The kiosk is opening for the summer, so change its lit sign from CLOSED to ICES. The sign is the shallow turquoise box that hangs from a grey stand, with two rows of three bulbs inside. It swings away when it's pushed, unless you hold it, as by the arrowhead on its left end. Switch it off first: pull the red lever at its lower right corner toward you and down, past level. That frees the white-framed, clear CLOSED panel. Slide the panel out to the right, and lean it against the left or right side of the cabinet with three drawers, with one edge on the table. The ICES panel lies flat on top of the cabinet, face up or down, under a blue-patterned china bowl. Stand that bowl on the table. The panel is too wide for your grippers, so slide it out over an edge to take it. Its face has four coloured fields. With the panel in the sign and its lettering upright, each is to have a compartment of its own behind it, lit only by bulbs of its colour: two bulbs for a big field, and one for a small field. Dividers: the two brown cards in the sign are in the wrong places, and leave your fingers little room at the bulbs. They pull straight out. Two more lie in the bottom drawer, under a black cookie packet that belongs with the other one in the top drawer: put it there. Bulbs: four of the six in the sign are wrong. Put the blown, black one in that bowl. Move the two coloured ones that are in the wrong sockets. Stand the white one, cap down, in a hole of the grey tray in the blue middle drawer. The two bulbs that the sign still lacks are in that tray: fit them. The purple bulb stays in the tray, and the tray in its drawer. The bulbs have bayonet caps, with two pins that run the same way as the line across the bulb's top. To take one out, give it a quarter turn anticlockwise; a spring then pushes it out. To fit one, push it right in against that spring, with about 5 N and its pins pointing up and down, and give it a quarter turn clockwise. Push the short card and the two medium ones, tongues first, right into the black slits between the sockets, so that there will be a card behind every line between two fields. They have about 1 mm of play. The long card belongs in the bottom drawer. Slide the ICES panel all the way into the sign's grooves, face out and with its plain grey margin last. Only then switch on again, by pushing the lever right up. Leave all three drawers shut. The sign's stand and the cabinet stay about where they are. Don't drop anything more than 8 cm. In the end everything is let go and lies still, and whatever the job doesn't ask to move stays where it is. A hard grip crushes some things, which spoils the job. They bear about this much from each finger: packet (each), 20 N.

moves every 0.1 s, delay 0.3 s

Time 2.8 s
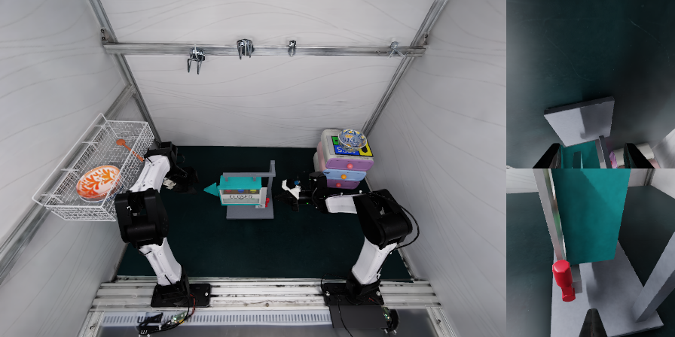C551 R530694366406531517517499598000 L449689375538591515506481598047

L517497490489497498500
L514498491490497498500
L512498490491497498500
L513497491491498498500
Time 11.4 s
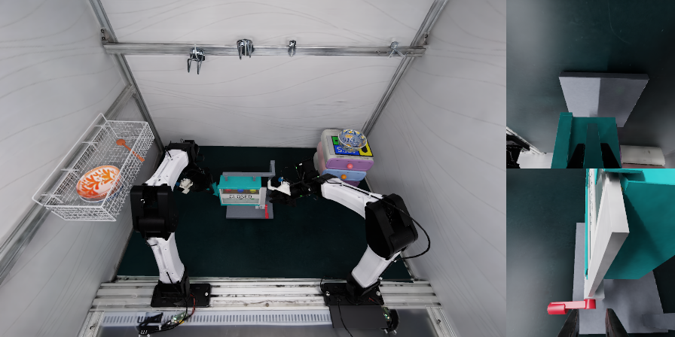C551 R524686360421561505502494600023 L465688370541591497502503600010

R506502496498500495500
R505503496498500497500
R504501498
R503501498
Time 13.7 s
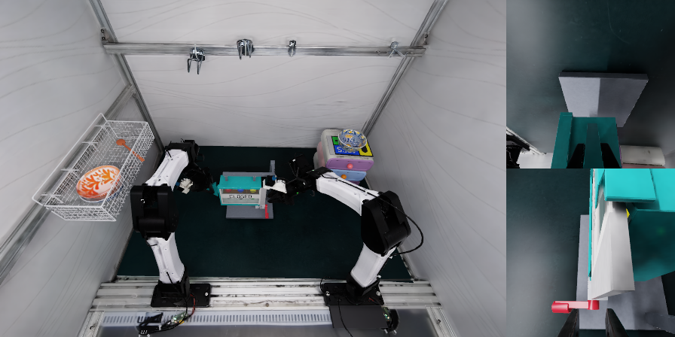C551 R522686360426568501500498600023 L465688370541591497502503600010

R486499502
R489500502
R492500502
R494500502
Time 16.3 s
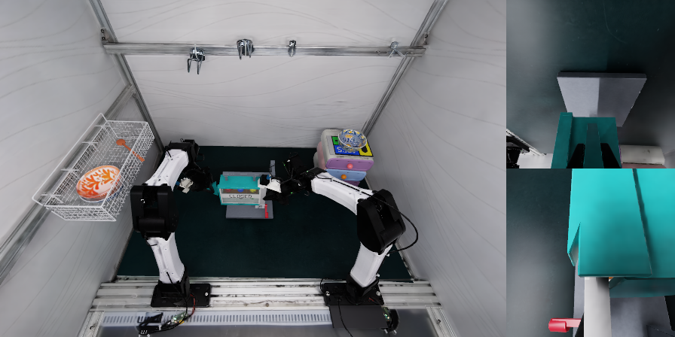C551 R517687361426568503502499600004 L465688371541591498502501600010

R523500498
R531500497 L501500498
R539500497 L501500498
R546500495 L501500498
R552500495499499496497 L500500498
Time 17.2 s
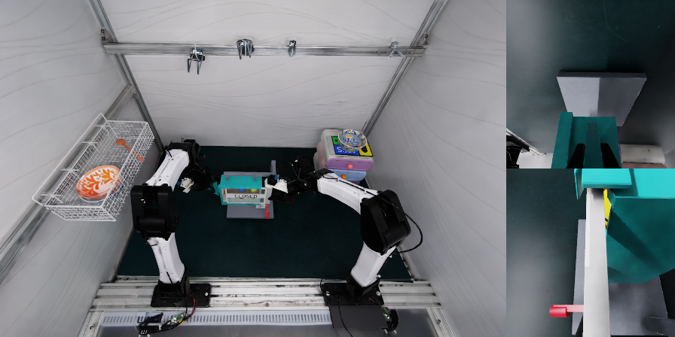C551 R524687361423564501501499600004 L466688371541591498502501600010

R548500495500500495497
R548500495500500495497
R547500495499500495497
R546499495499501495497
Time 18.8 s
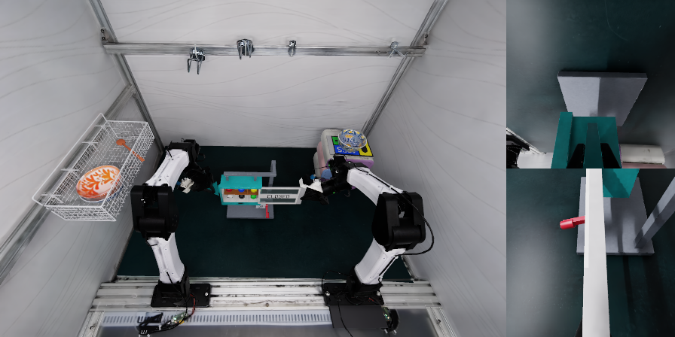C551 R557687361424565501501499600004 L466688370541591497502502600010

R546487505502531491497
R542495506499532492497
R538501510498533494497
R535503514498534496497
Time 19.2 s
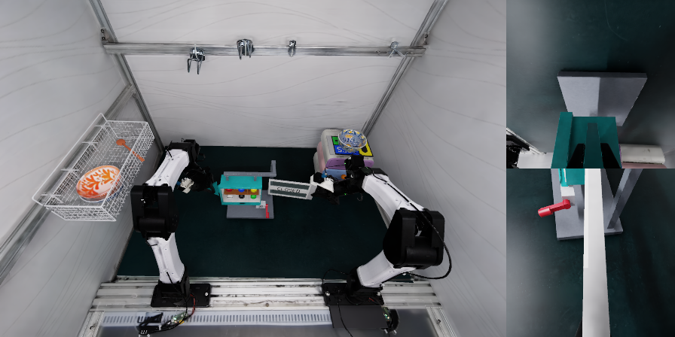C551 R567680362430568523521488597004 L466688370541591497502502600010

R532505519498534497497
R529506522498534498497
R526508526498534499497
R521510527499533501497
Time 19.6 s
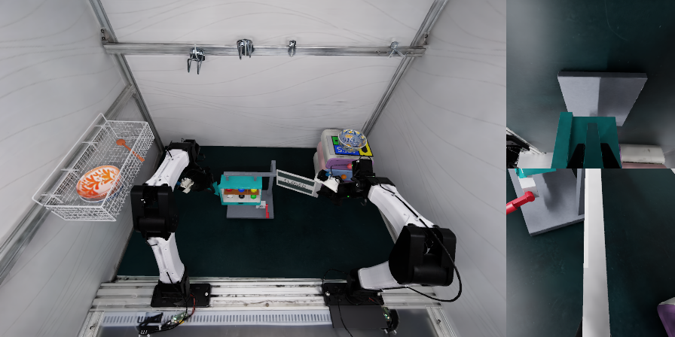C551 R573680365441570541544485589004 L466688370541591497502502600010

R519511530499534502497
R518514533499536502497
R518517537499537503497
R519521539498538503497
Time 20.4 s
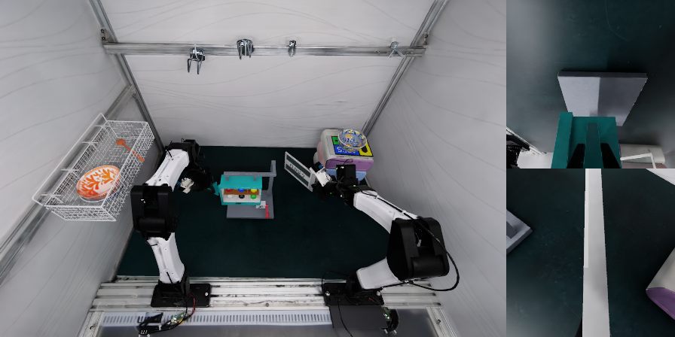C551 R572690381464569563582492556004 L466688370541591497502502600010

R523511544502539503497
R523505546504539503497
R525497536505532502497
R528498531505529501497
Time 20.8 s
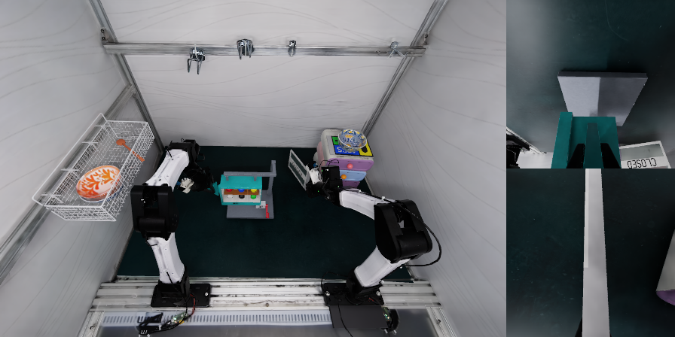C551 R570700390478571567595499532004 L466688370541591497502502600010

R531501527504527501497
R529502525503524500497
R531504519502519500497
R532503513502515500497
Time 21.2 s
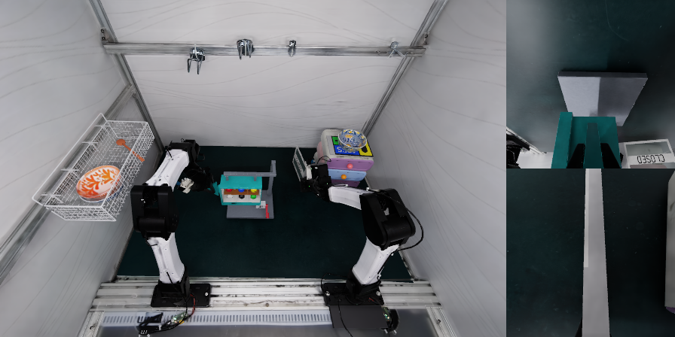C551 R569704398491570571599503510004 L466688370541591497502502600010

R533501511503512500497
R534503510502511500497
R534505508501510499497
R533509505500510498497
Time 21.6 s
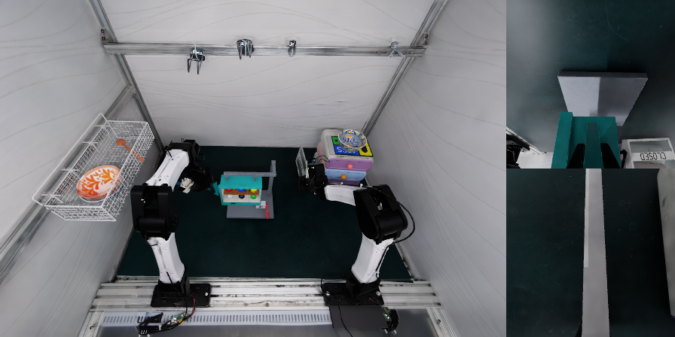C551 R570706402495569572600507500004 L466688370541591497502502600010

R531512502499509498497
R530514501499508498497
R530511502499508497497
R529507503499508497497
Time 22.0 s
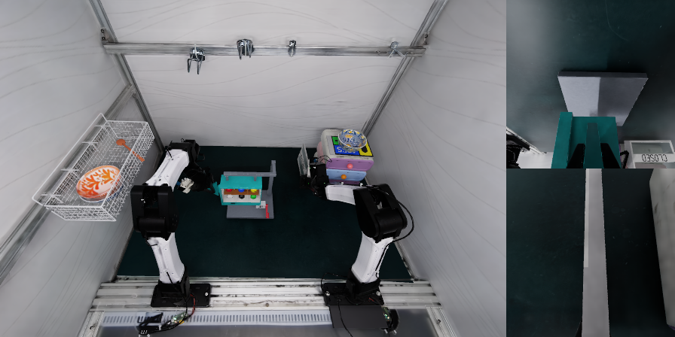C551 R572707403495567574600509498004 L466688370541591497502502600010

R529506502498508496497
R529506501498508496497
R529506501498508496497
R529506501498508496497
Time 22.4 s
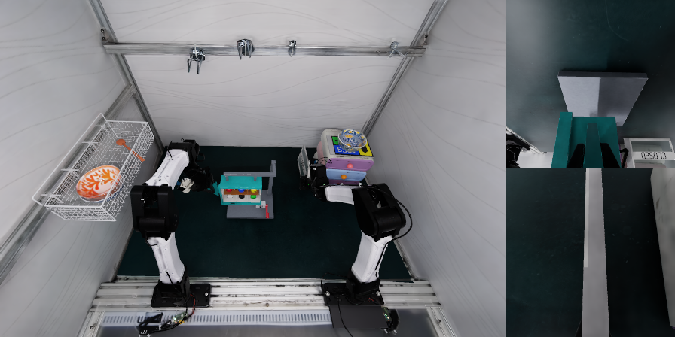C551 R572708403495567574599510498004 L466688370541591497502502600010

R525506500498508497497
R517506499498506497497
R509505497498503497497
R504505497498502498497
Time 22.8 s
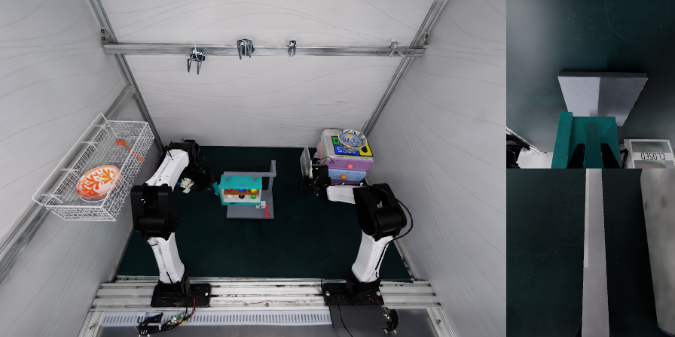C551 R576708404497566575599510495004 L466688370541591497502502600010

R503505497
R502505497
R501504497
R501504497
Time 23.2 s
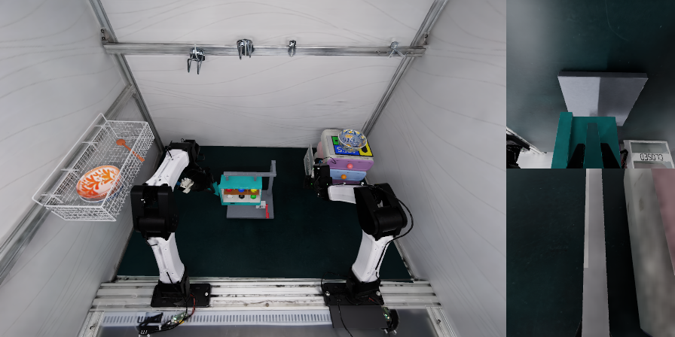C551 R579708404501566575599508492005 L466688370541591497502502600010

R501504497
R500504497
R500504497
R500504497
R500504497
R500504497
R500504497
R500504497
R500504497
R500504497498500500517
R501504497498500500517
R500501499499500500513
R497489507505499502500
R496482513508499502500
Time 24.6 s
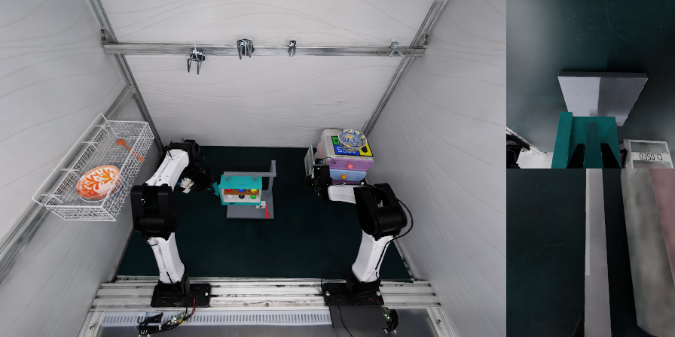C551 R579711403503569572599506490013 L466688370541591497502502600010

R496481513508499502500
R495481503507499502500
R495481493506499502500
R495480483505499501500
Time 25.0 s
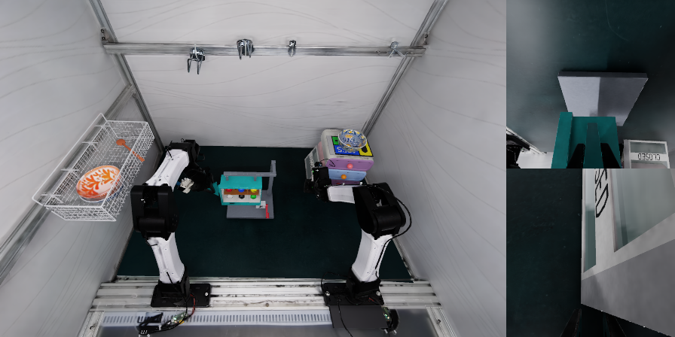C551 R580714401504572569599505490020 L466688370541591497502502600010

R496477478504499501500
R494465482502498499500
R494457484499498498500
R495446482493497495500
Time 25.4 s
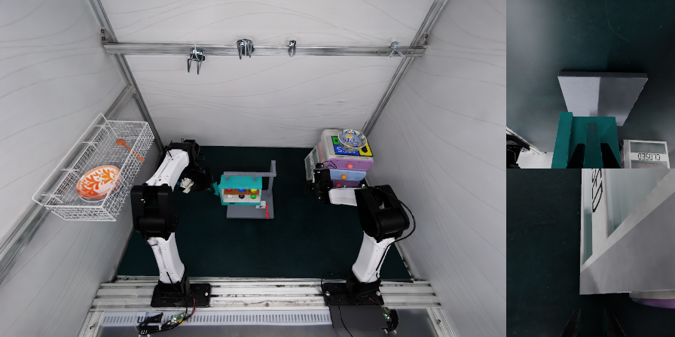C551 R580712397503571571599506490020 L466688370541591497502502600010

R496438480489496493500
R497430476486496491500
R499431468483495489500
R500437461479495488500
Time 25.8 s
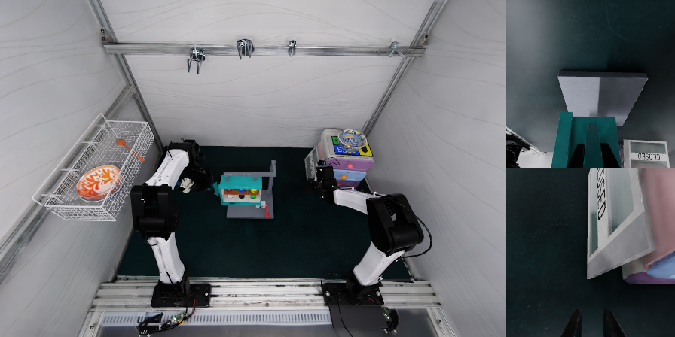C551 R579700394503571570599505491020 L466688370541591497502502600010

R502441456476494487500
R504444456476494486500
R507447457476495486500
R511462468477496485500
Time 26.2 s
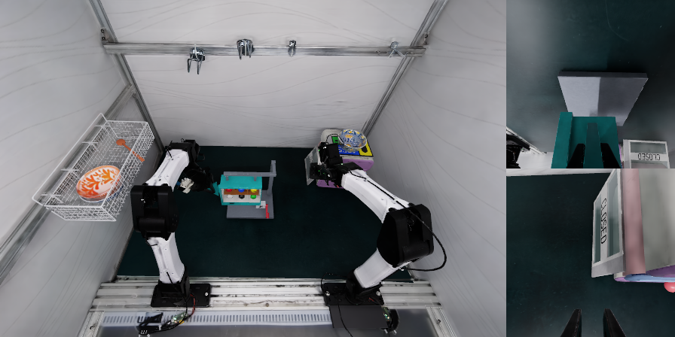C551 R577674391505576564600498494020 L466688370541591497502502600010

R515475477478497484500
R522488492483498484500
R526493504488499485500
R523499503491499488500
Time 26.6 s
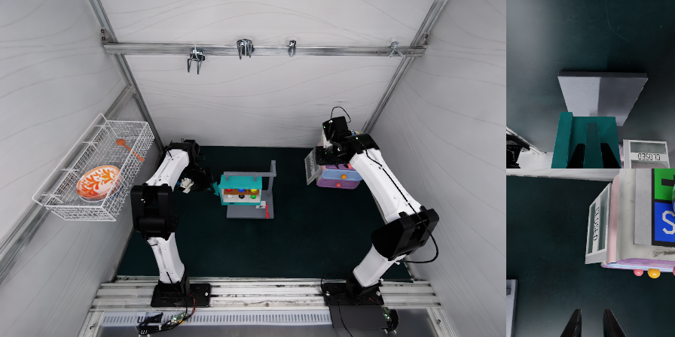C551 R577650387510582557599490498020 L466688370541591497502502600010

R526501512496500490507
R525502519499500491507
R526500530503500491505
R519500525503500493500
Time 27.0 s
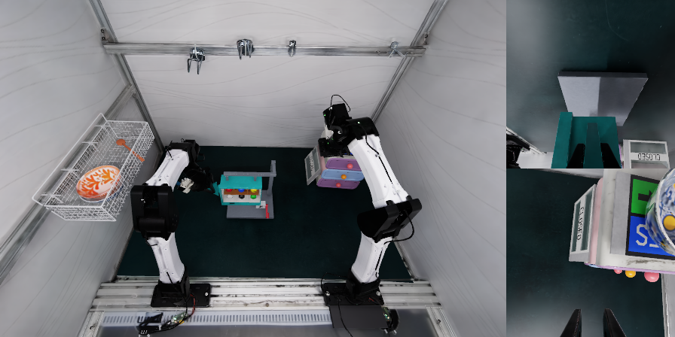C551 R582646391518584551598479500021 L466688370541591497502502600010

R517499527504500493500
R515496528506500494500
R516494531507500494500
R517497527506500494500
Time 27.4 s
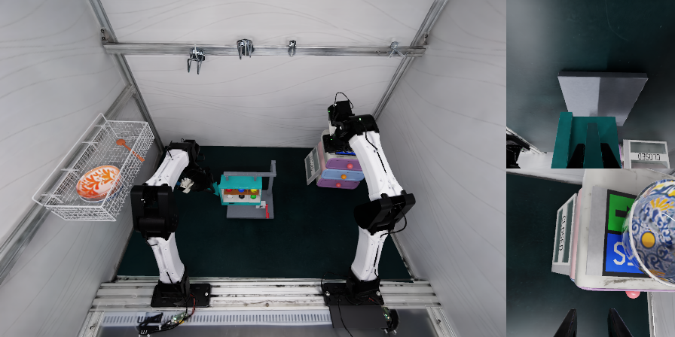C551 R589648398524582552596473498027 L466688370541591497502502600010

R512498519504500495500
R509498516503500496505
R508496515504500496505
R509497515503500497500
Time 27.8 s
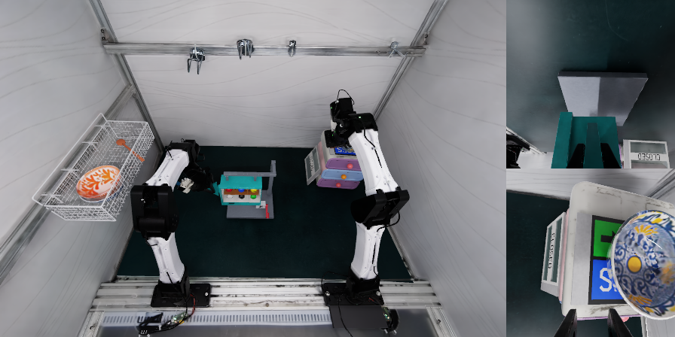C551 R593647406528578556595470495027 L466688370541591497502502600010

R510500512502500497500
R508500512502500497500
R507501511501500497500
R506500511502500497500
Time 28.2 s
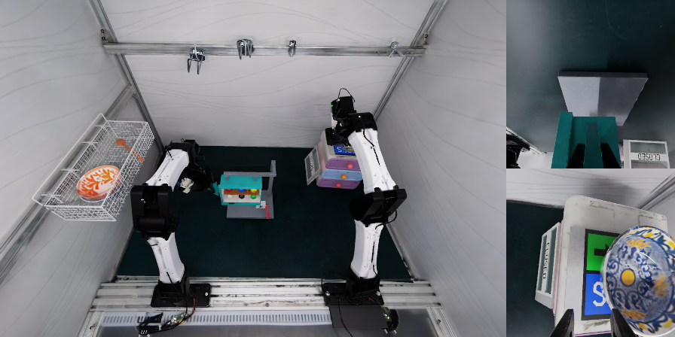C551 R595646410529575559595468494031 L466688370541591497502502600010

R507501511501500497500
R507502506
R505502505
R504503501
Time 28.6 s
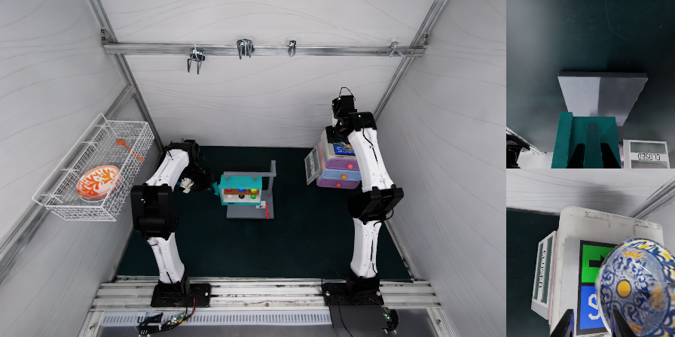C551 R596646413530574561594467493031 L466688370541591497502502600010

R503502500
R503502500
R503502500
R503503500
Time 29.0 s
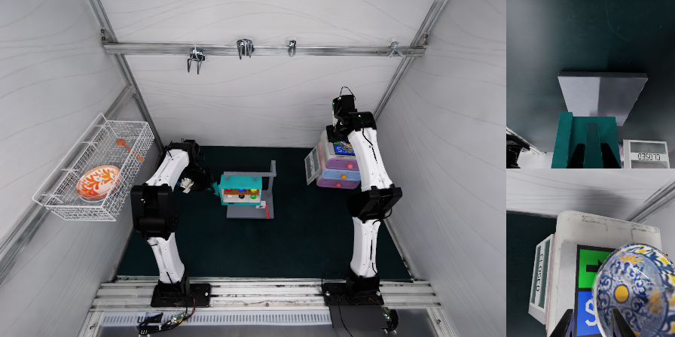C551 R597646414531573561594466493031 L466688370541591497502502600010

R502503499
R502502499
hold
hold
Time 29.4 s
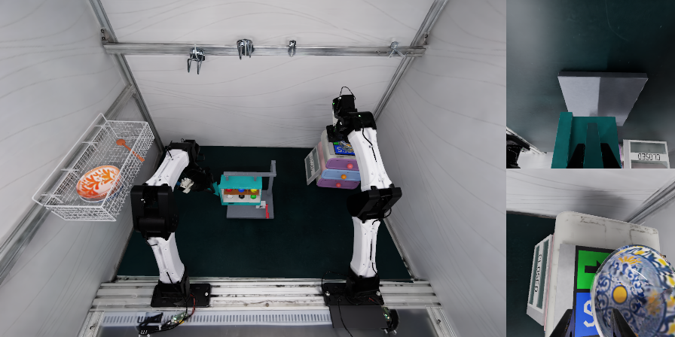C551 R597646415532573561594465493031 L466688370541591497502502600010

hold
hold
R501508505
R503514509
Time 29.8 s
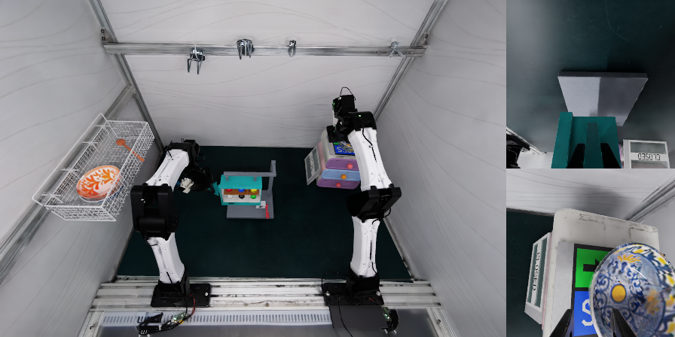C551 R598646414532573560593465493031 L466688370541591497502502600010

R503514510
R504506510503500500500
R503500511506500501500
R502502511504499501500
R501496507504499501500
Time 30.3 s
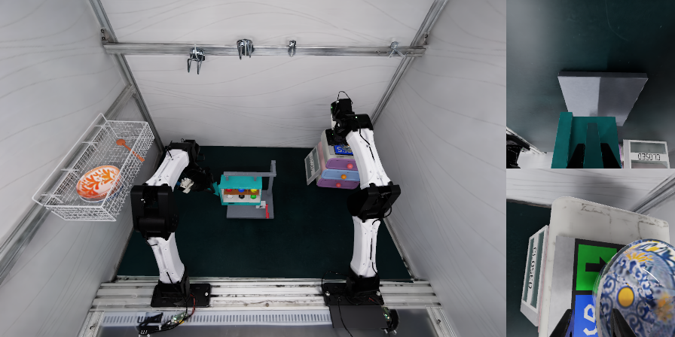C551 R599652415533575557593464494031 L466688370541591497502502600010

R500491507506499502500
R499494508505499502500
R499497508504499502500
R500500508503499502500
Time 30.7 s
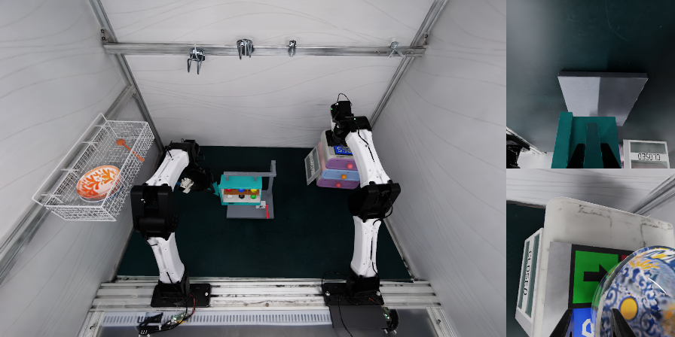C551 R601655418534575557593463494031 L466688370541591497502502600010

R499501508503499502500
R498502507503498502500
R496502506502498502500
R496503504501498502494
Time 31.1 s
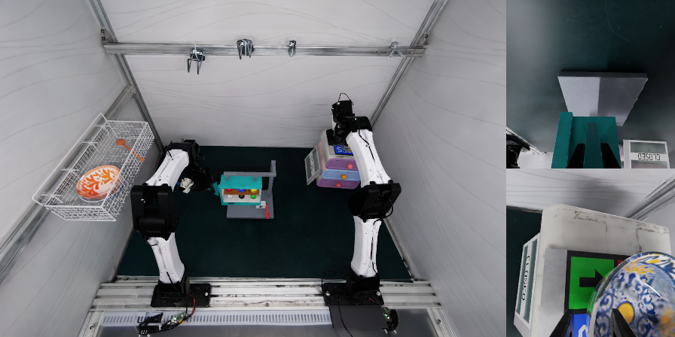C551 R602654419534574559593463492031 L466688370541591497502502600010

R496498503502498502494
R496498503502499502488
R496498503502499502488
R497499501501499501488
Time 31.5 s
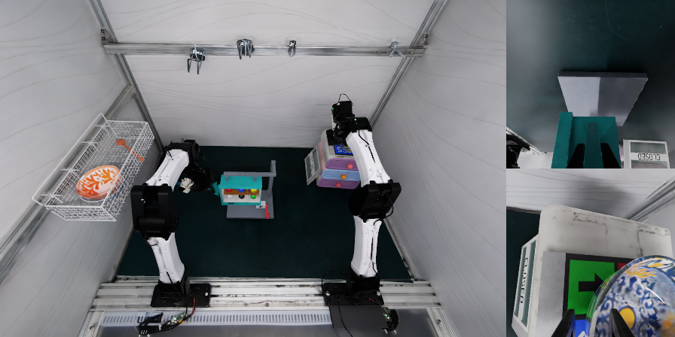C551 R602655420534573559593463493028 L466688370541591497502502600010

R498499501501499501491
R499499500500500500493
R498498499500500500495
R499498498500500500495
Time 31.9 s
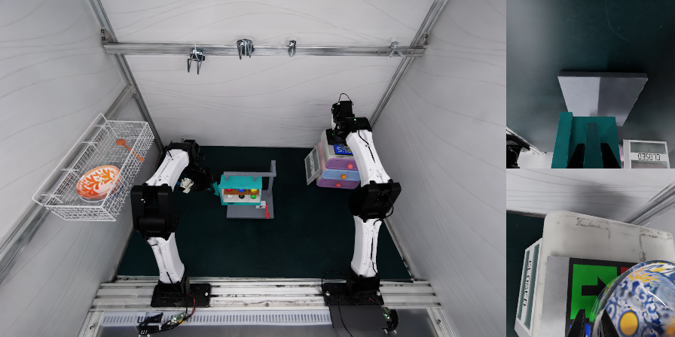C551 R601655421533573560593464493011 L466688370541591497502502600010

R499499498500500500495
R500498498500500500504
R500499498
R500499498
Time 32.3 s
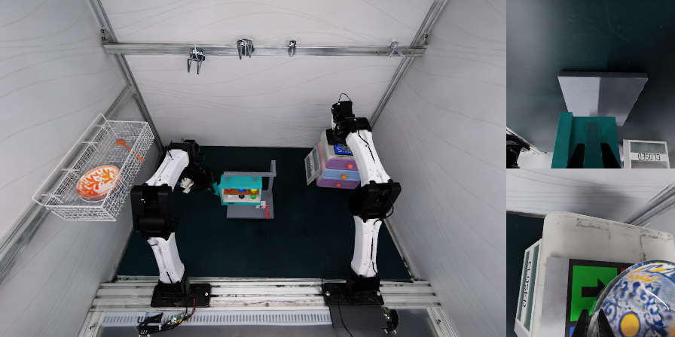C551 R601655421532573560593464493009 L466688370541591497502502600010

R500499498
R500499499
R500499499
R500499499
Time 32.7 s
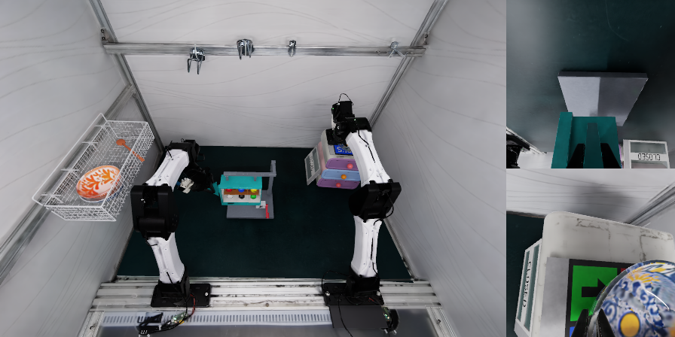C551 R601655421532573561593464493009 L466688370541591497502502600010

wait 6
R498491496503500500500
R496483493506500500500
R487479489509498500500
R477474488513495499500
R465471490517492498500
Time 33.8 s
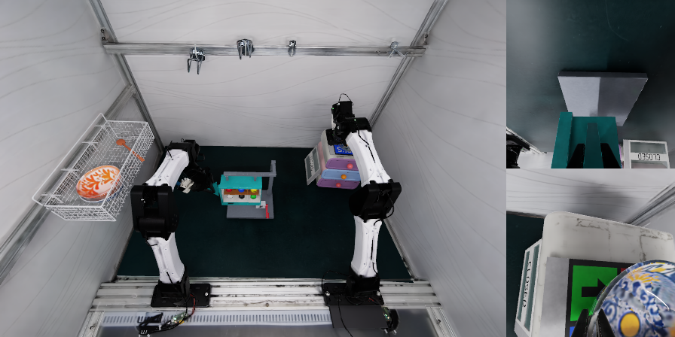C551 R601655420532573561593464493009 L466688370541591497502502600010

R457467494521490497500
R461465500522490497500
R463461502524491497500
R465459502525491497500
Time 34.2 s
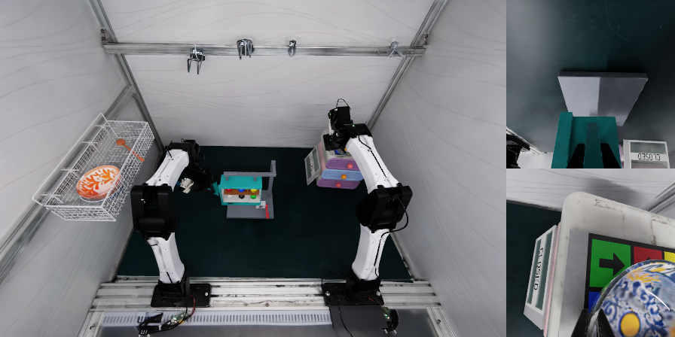C551 R592656412528571564593464499009 L466688370541591497502502600010

R463459499526491497500
R472459502523494497500
R472458502523494498500
R470459501524493498500
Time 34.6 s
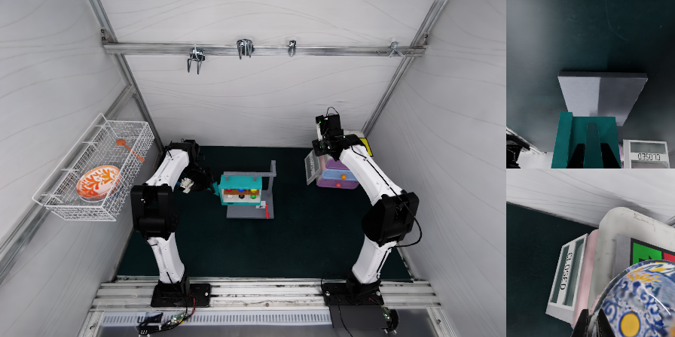C551 R581654409521565573593463506009 L466688370541591497502502600010

R467463496523492497500
R461470495522489497500
R460474498521487498500
R473475502518491499500
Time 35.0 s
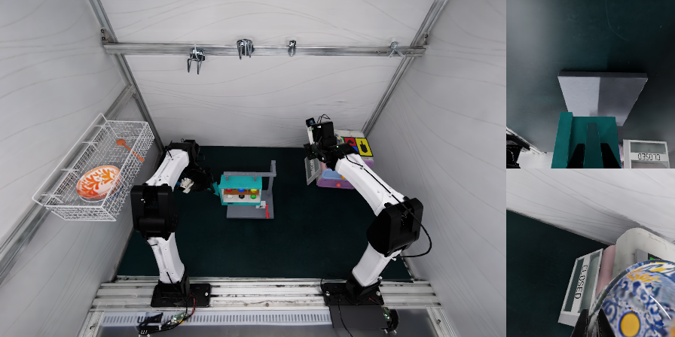C551 R570652406514556581591460512009 L466688370541591497502502600010

R478484505514489500500
R479493507511487501500
R482493506510488501500
R484501508507487501500
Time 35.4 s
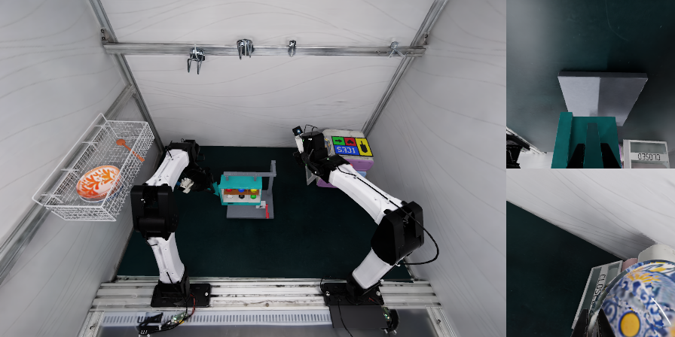C551 R559654402504550586587455522009 L466688370541591497502502600010

R486505511505487501500
R486511513503486501500
R488521515501486500500
R488531516499485500500
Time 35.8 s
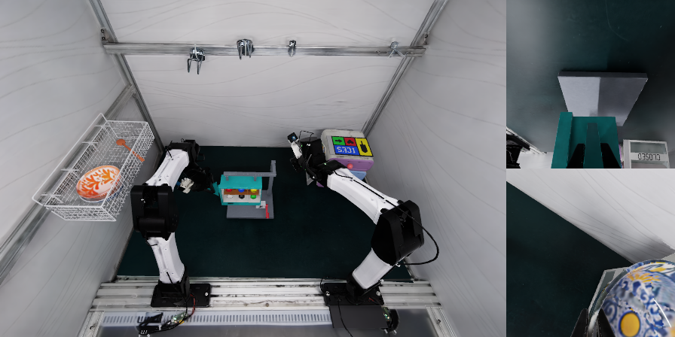C551 R555661401495553585583455533009 L466688370541591497502502600010

R487538516497484499500
R487540515496484499500
R486537515497483499500
R486535515498483499500
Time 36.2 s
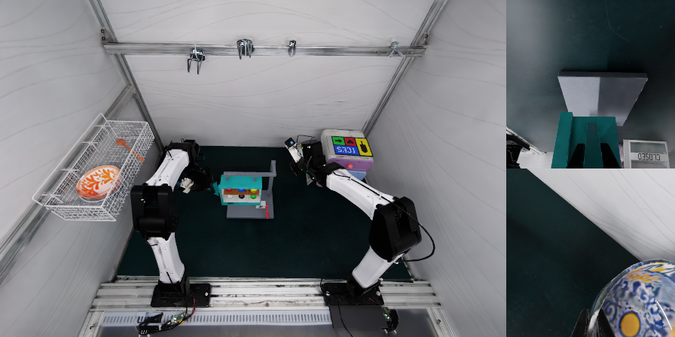C551 R553670402485559579578458546009 L466688370541591497502502600010

R486535515498483499500
R486535516498483499500
R486530517499484500500
R486526519500485500500
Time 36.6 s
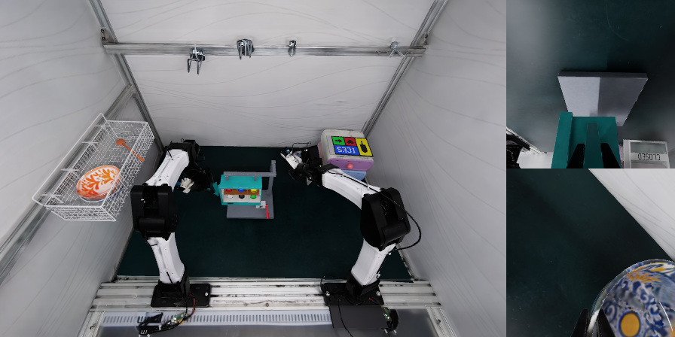C551 R551686403476569568570463561009 L466688370541591497502502600010

R487521519501486501500
R489513517503489501500
R491512514504491501500
R493511513505494501500
